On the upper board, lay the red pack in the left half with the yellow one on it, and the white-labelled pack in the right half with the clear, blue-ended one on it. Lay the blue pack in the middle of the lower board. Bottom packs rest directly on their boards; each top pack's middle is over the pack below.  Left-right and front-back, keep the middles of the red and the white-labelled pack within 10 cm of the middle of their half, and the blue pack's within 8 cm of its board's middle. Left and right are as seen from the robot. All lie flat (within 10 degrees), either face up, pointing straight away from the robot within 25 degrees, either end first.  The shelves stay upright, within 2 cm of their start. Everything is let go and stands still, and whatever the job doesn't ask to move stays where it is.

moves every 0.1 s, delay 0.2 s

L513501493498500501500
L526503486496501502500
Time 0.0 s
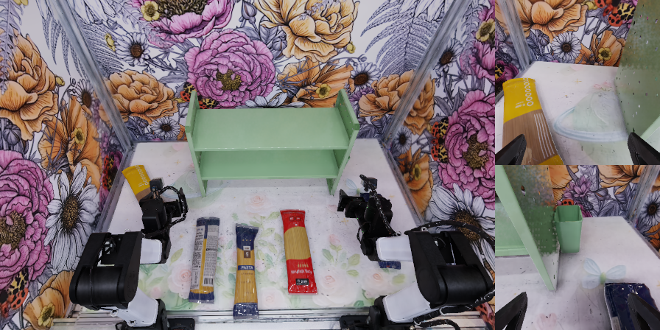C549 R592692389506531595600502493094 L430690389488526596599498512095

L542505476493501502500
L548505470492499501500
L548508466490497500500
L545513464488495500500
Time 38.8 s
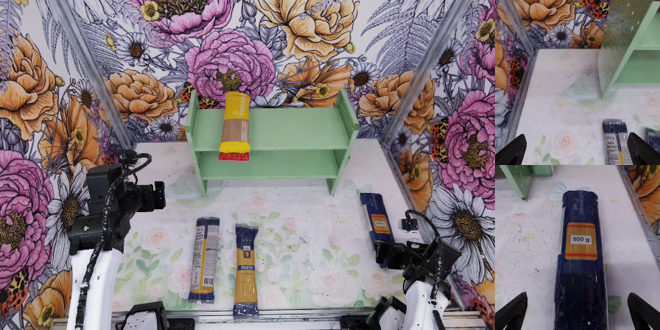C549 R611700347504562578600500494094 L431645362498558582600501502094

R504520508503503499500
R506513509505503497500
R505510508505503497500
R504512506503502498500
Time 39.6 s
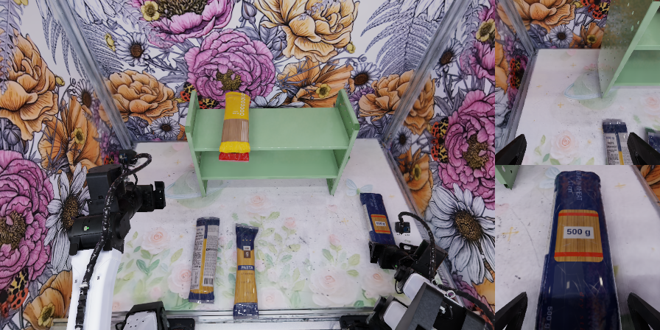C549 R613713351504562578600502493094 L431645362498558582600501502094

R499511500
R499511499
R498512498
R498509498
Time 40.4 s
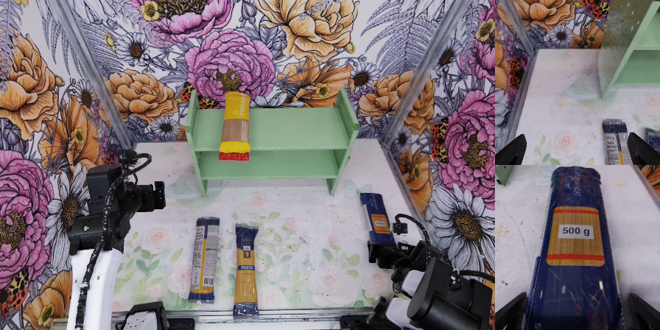C549 R614716353505560580600500494094 L431645362498558582600501502094

R496508494
R496507495
R498504497
R499502499
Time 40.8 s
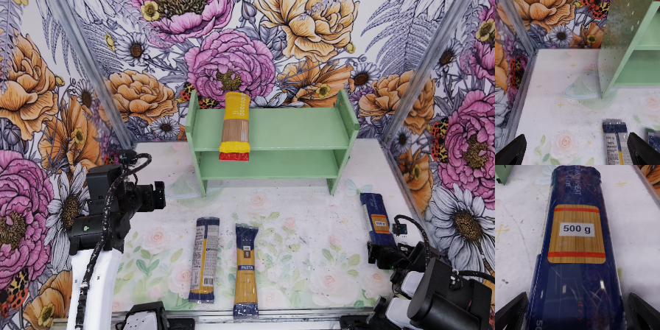C549 R613717352505560580600500493094 L431645362498558582600501502094

hold
hold
hold
hold
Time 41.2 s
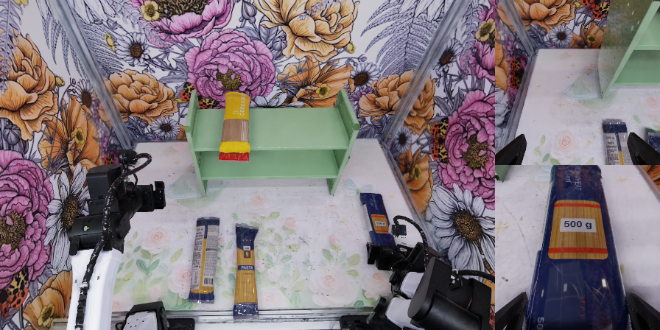C549 R613718352506561579600501492094 L431645362498558582600501502094

R500500499500500500460
R500500499500500500460
R500500499500500500460
R500500499500500500460
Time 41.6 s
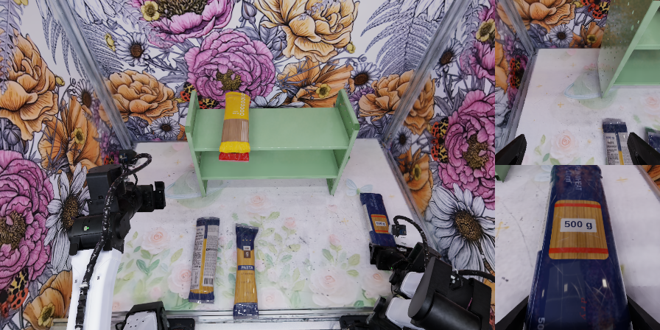C549 R613718352506561579600501492077 L431645362498558582600501502094

R500500499500500500460
R500494499
R499488499
R497475500501501500490
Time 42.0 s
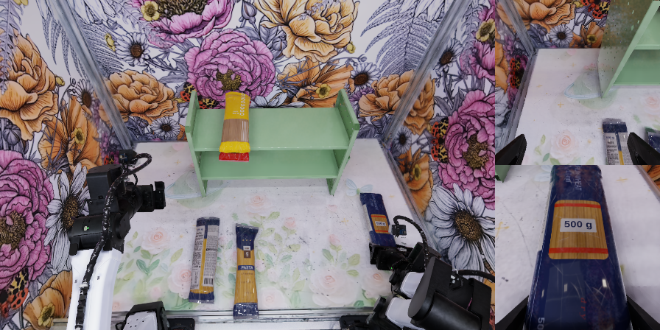C549 R613718352506561579600501492077 L431645362498558582600501502094

R496463503502502500490
R489448509505506499490
R484435515509509498490
R478434518513514497490
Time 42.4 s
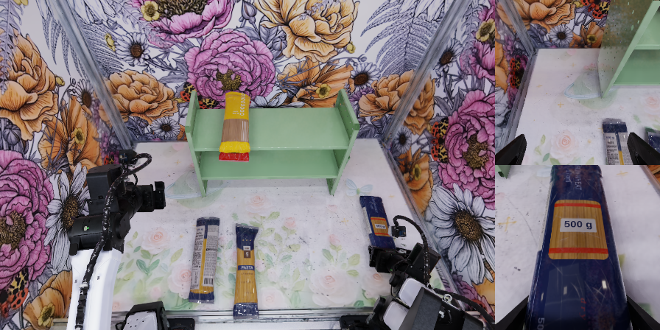C549 R610715348507564576599501490077 L431645362498558582600501502094

R478438518515520497490
R478443512515525498490
R480441508517529498490
R482432501521529498490
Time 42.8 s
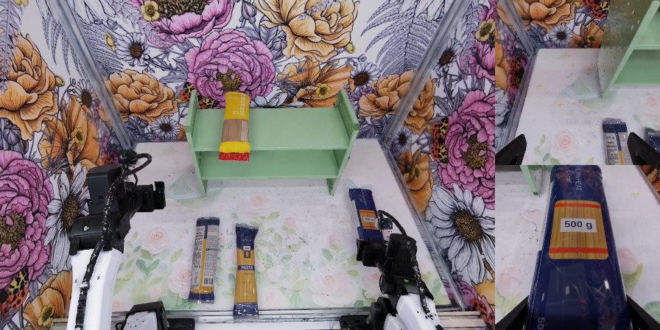C549 R596706350509564576600498490077 L431645362498558582600501502094

R481424497524529500490
R483422492525526502490
R485427487524524504490
R481434489522520504490
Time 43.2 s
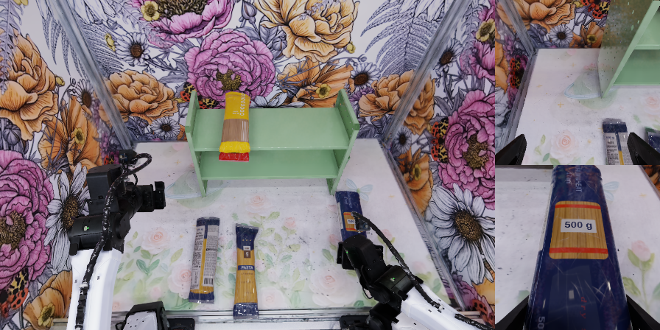C549 R581699345516564575599492486077 L431645362498558582600501502094

R475441491520516503490
R465446506520510502490
R457450521520505503490
R463454530521502503490
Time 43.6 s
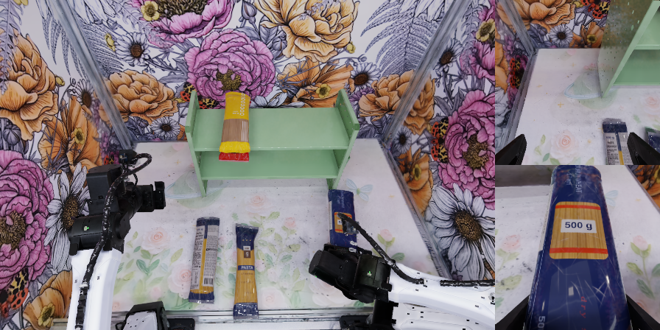C549 R567689338520563575598493480077 L431645362498558582600501502094

R467458533520500502490
R482461528519501500490
R492463523518502498490
R500464519518503498490
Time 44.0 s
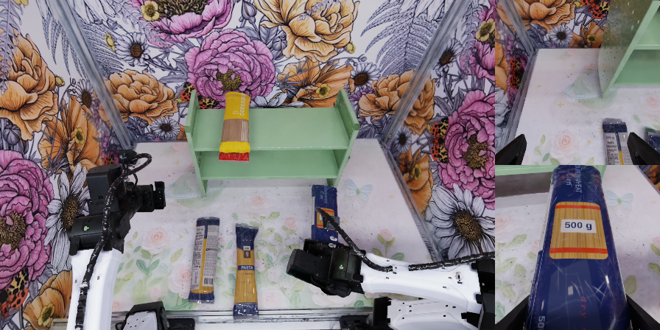C549 R554686341517562577598498481077 L431645362498558582600501502094

R503464518517503497490
R504465517517504497490
R505465517517504498490
R505467516517504498490
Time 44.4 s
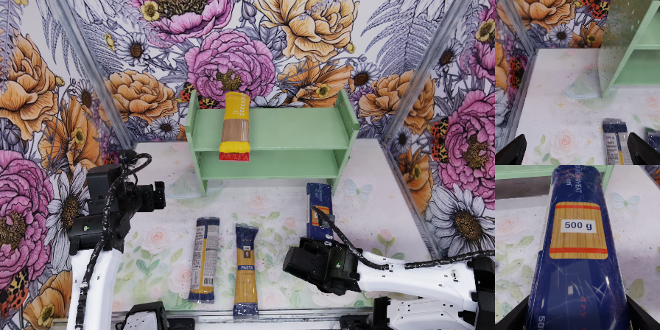C549 R552685342515562577598498482077 L431645362498558582600501502094

R506472513515504497490
R507477510513504497490
R507481508511503497490
R507486506509503497490
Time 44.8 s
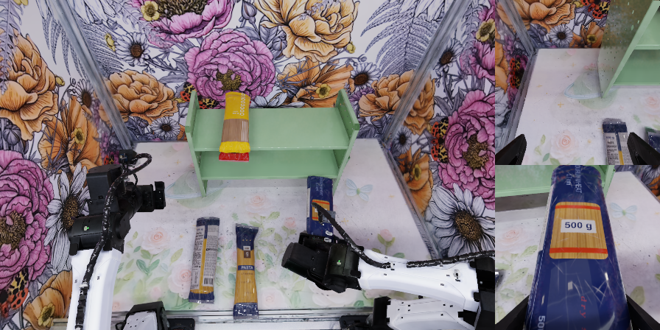C549 R551681344516557581598500481077 L431645362498558582600501502094

R506490504506502498490
R505494502504502499490
R503496501
R502499500
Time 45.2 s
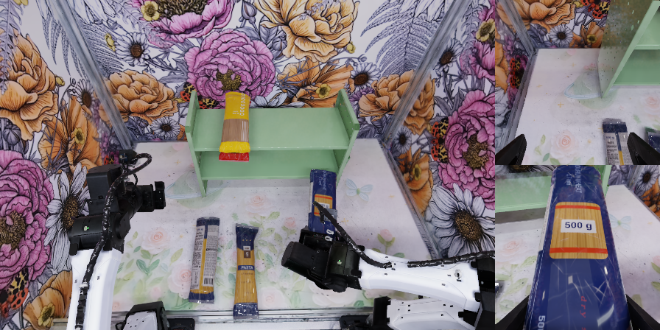C549 R552677346518551584598500479077 L431645362498558582600501502094

hold
hold
hold
R488501508500498500490
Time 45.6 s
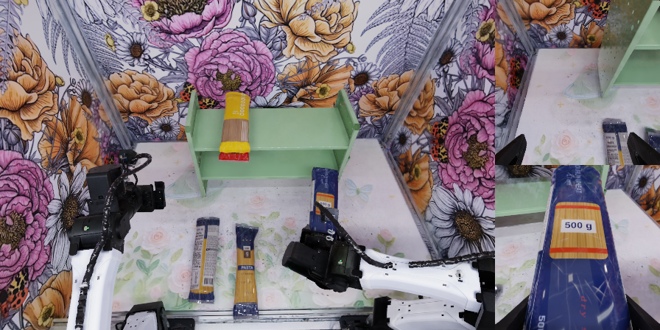C549 R553677346519549585598499479077 L431645362498558582600501502094

R477500516500496500490
R459501532500492500490
R444503542499488500490
R435505550499485502490
R428505553498483504490
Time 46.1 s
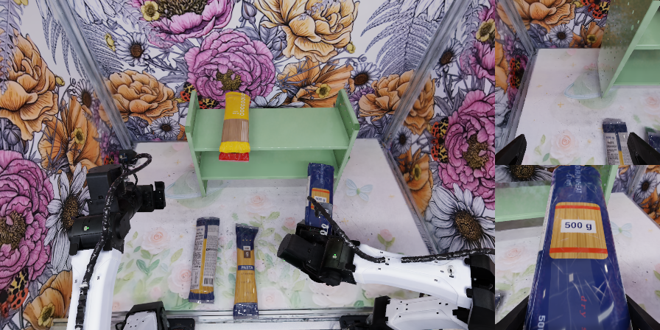C549 R548676352519547586598497479077 L431645362498558582600501502094

R427505556497482506490
R427504558497481507490
R437504555498482508490
R446504551498483508490
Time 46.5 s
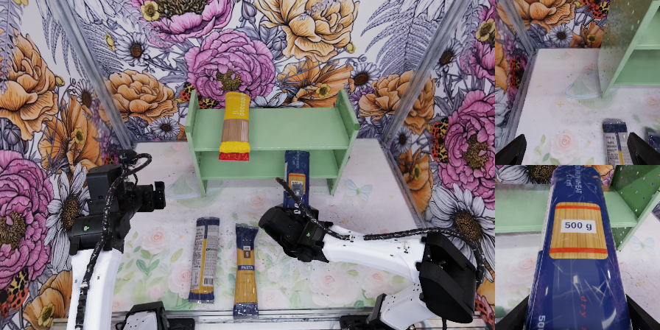C549 R534678368516548586599492486077 L431645362498558582600501502094

R457504544498486509490
R464504539498487510490
R469504533499488511490
R471504528499489511490
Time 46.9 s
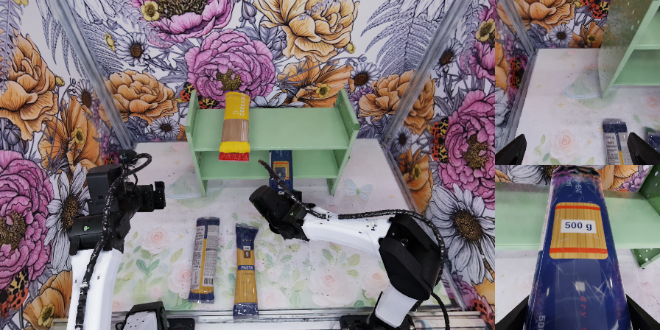C549 R526681383512550585599490492077 L431645362498558582600501502094

R470504523500489511490
R468503520501489512490
R468502516502489512490
R469501515502490513490
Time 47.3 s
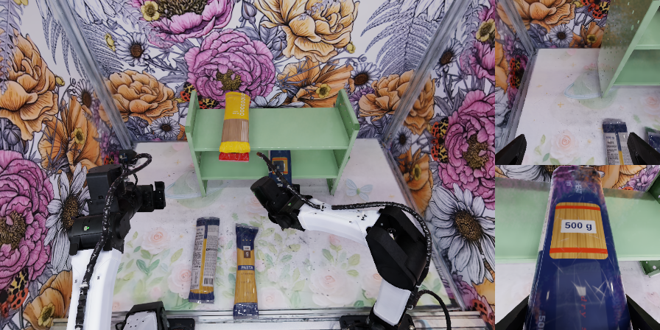C549 R526684390513553584599488493077 L431645362498558582600501502094

R470501514502490513490
R471502512501490512490
R471502510501490512490
R472502508500490511490
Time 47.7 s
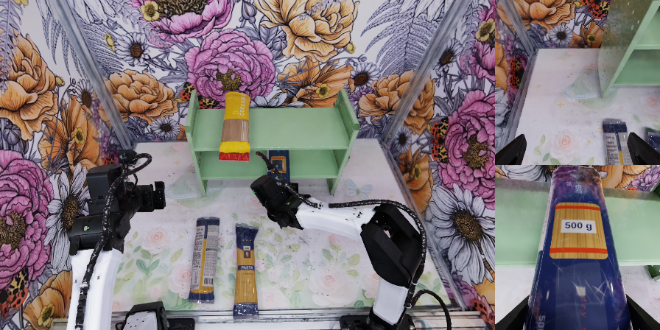C549 R525685392512552585599489493077 L431645362498558582600501502094

R472502507500490511490
R472502507500490511490
R472502507500490511490
R472502507500490511490
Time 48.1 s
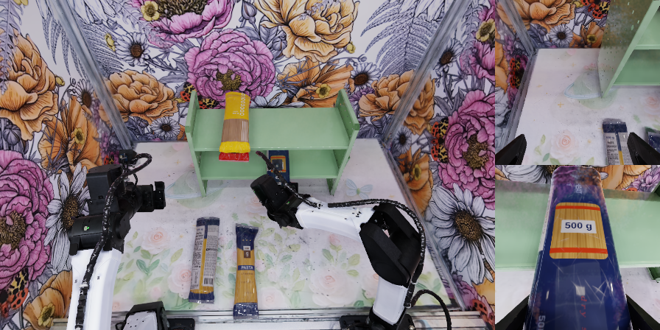C549 R525686393511552585599490493077 L431645362498558582600501502094

R474502506500490510490
R477501503499491509490
R481501501499492507490
R486501500499494505490
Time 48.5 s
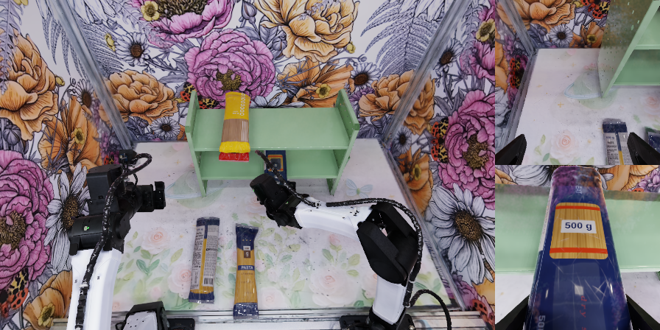C549 R522686394507551586600494495077 L431645362498558582600501502094

R490501500499496504490
R494500499499497502490
R497500499
hold
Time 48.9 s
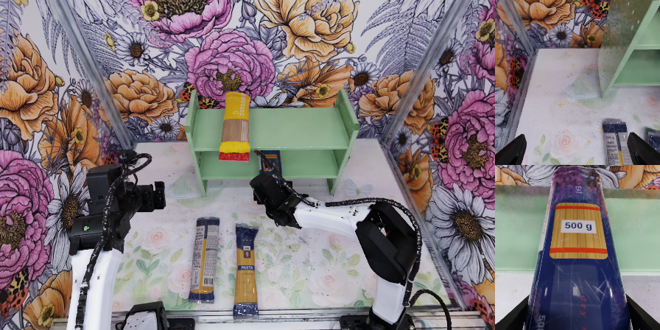C549 R519686395500552585600499501077 L431645362498558582600501502094

hold
hold
R501500499500501500518
R501500499500501500518
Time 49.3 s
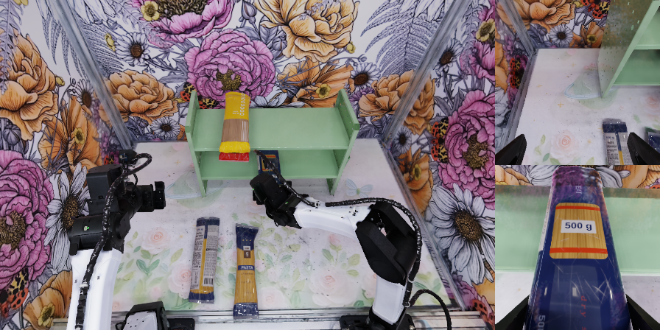C549 R518686395499552585600500502077 L431645362498558582600501502094

R502500500500501500517
R506509496497501497500
R508516492494500494500
R508517492494500494500
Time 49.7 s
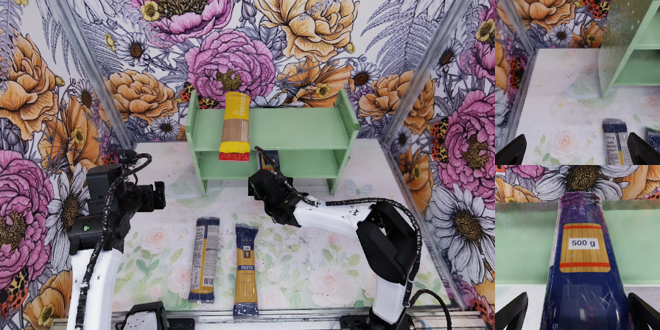C549 R516682397497548588600504501093 L431645362498558582600501502094

R507515493495500495500
R506513494496500496500
R504510495497500497500
R503506497
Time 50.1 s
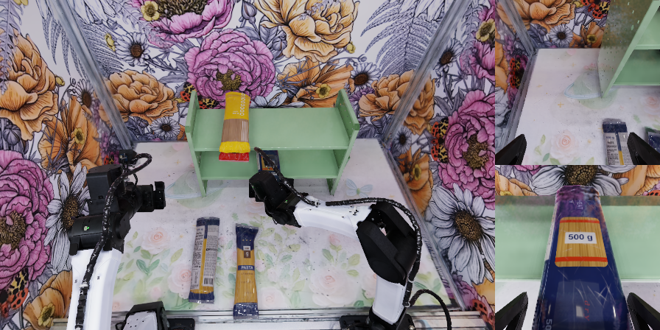C549 R518684396499550586600501501094 L431645362498558582600501502094

hold
hold
hold
hold
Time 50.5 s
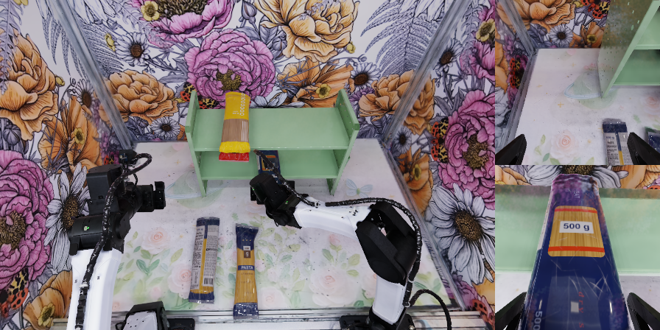C549 R519686395500552585600499501094 L431645362498558582600501502094

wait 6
R499493488
R499488476
R500481464
R498474457
R499472456
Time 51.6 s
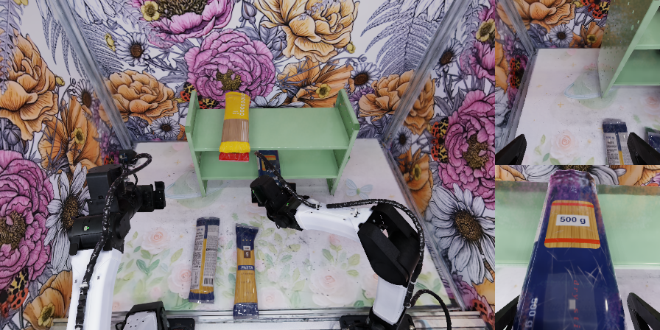C549 R519686391500553585600498501094 L431645362498558582600501502094

R503475457
R506480451
R507482444498502498500
R494495442495502497500
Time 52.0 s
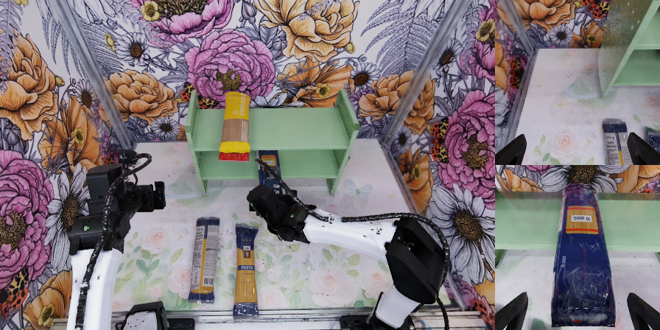C549 R517676378497551586600501503094 L431645362498558582600501502094

R481506444493503497500
R466520456491505497500
R457529467489506497500
R457536473489506496500
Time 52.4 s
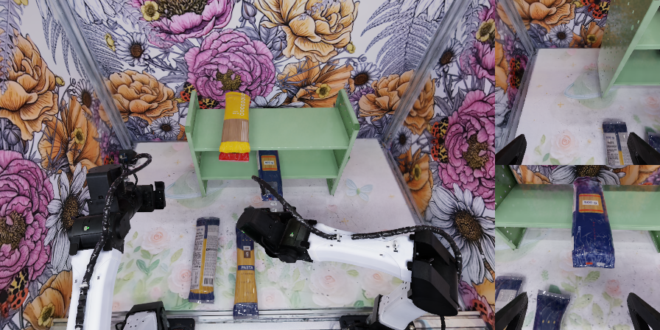C549 R511672360495553584600503505094 L431645362498558582600501502094

R459537474488505496500
R459533471489504496500
R458531469488503497500
R459533467488502497500
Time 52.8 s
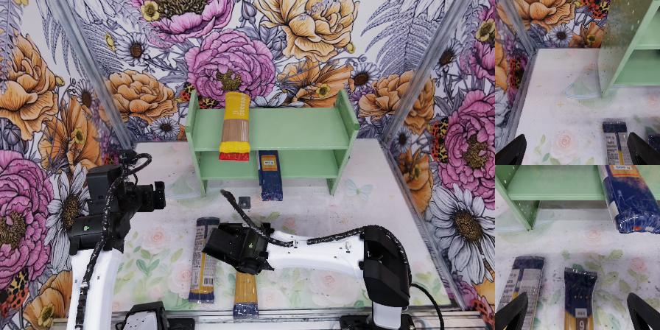C549 R495681352498561579600502501094 L431645362498558582600501502094

R463535466487502496500
R467536466488501495500
R469537467488500494500
R474536469489500493500
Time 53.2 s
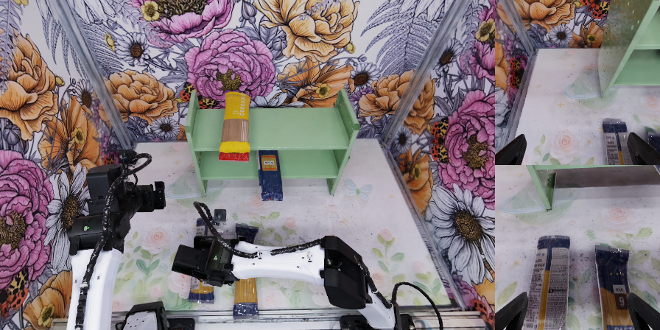C549 R478688344497567574600505500094 L431645362498558582600501502094

R477534471489499493500
R486529476491500492500
R494525481493500492500
R503520486494500492500
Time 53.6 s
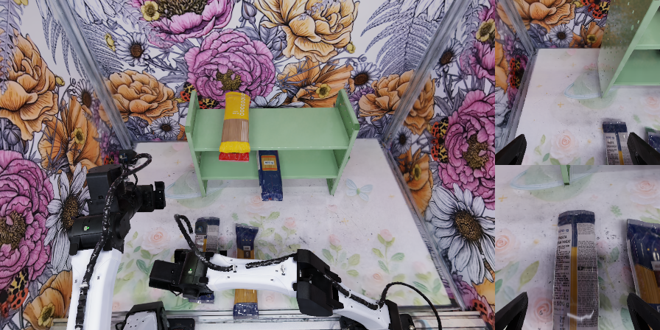C549 R465695336495573568600507500094 L431645362498558582600501502094

R508517490496499492500
R509514492496499492500
R507513493497499493500
R507513493497499493500
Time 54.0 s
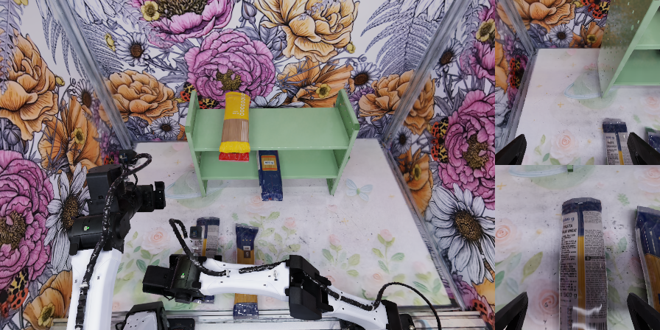C549 R463698334496575566600506499094 L431645362498558582600501502094

R506513493498499494500
R505512494498499495500
R503509495498500496500
R502506497
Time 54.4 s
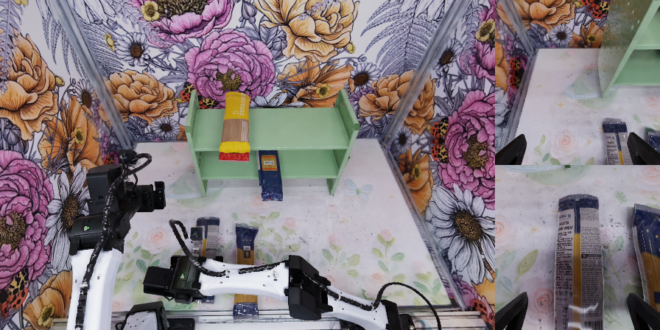C549 R464699333498576565600503500094 L431645362498558582600501502094

R501503499
hold
R500497500
R499496501
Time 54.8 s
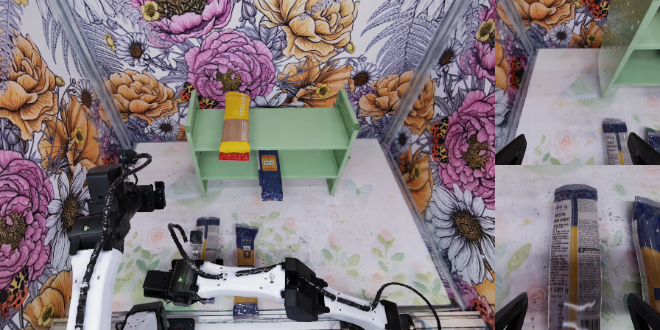C549 R465702332501577564600499500094 L431645362498558582600501502094

R499497501
R499497501
R499497501
R499497501
R499497501
R499497500
R498506510501499502500
R497514519
R498513518
R496510518501499503500
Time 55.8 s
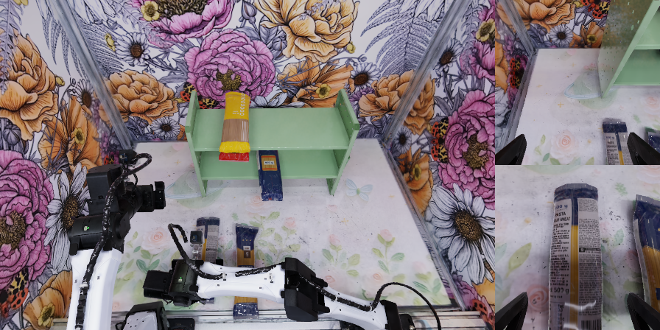C549 R465704332501577564600499500094 L431645362498558582600501502094

R496511518501500503500
R498516515
R497511513
R499512511
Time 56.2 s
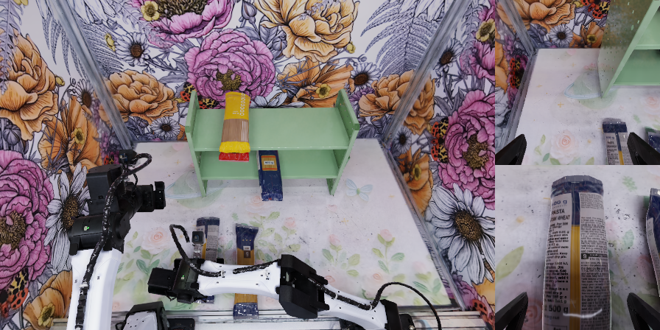C549 R464709335500577564600500500094 L431645362498558582600501502094

R501515509
R503517508
R502515508
R502515508
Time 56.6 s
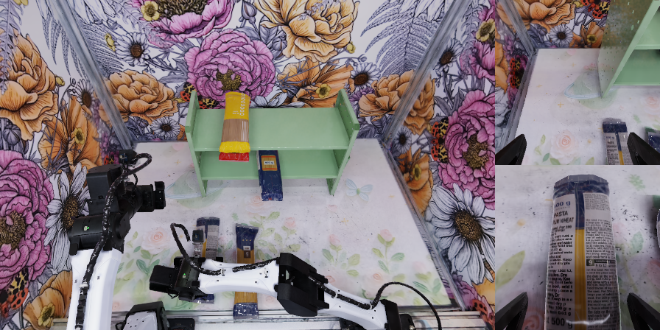C549 R463712337498576564600503500094 L431645362498558582600501502094

R503517508
R505520508500499497500
R505518507500499496500
R505516506500499496500
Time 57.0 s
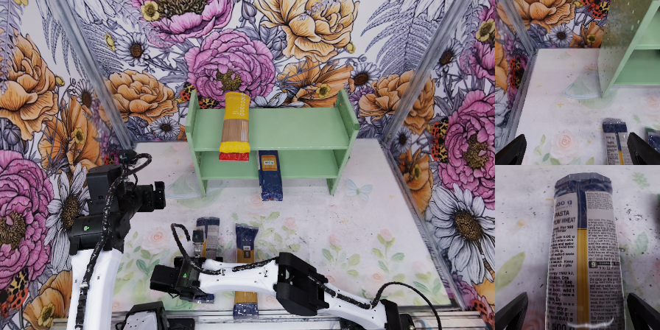C549 R463713338497576565600504500094 L431645362498558582600501502094

R504511506
R504511506
R505511506500500497500
R505511506500500497500
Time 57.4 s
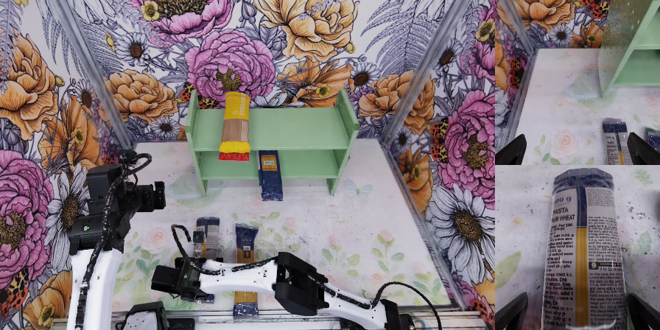C549 R463714338497576565600504501094 L431645362498558582600501502094

R505511505500500497500
R504509503
R502506501
R501503500
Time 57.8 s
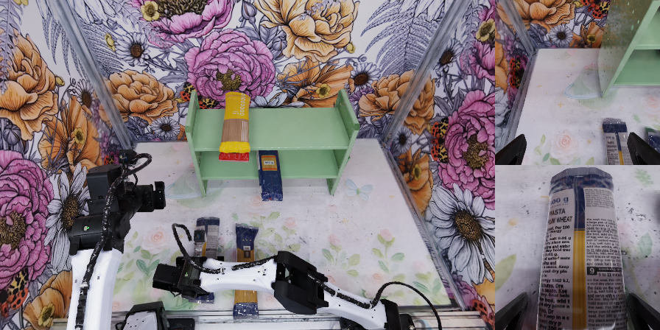C549 R464716339498576565600502500094 L431645362498558582600501502094

hold
hold
R500498499
R500498499
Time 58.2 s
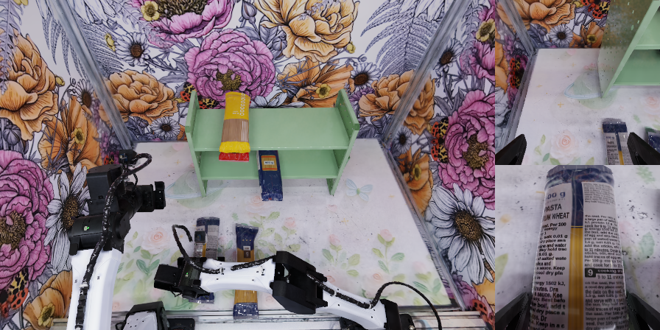C549 R464718340499576565600501501094 L431645362498558582600501502094

R500498500
R499498500
R499498500
R499498499
R499498500
R499498500500500500460
R499498500500500500460
R498498500500500501460
R498498500500500501460
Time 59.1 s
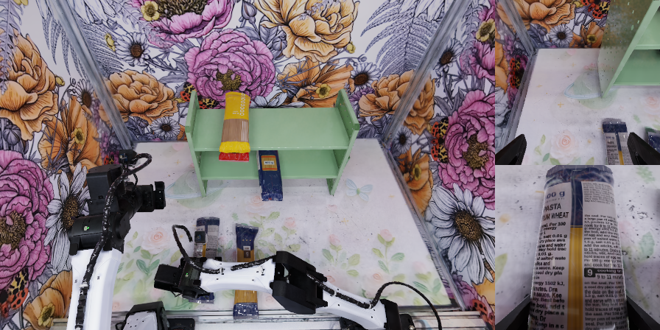C549 R464718340499576565600501501075 L431645362498558582600501502094

R498498500500500501460
R498498500500500501460
R499486500
R500473500
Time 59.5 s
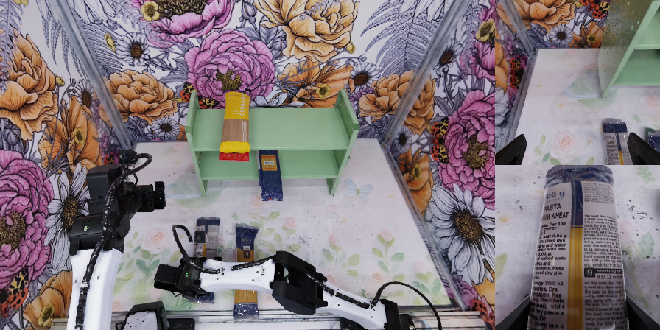C549 R464718340499576565600501501074 L431645362498558582600501502094

R507452497
R513433497503500501490
R522422496505501502490
R528410495507501505490
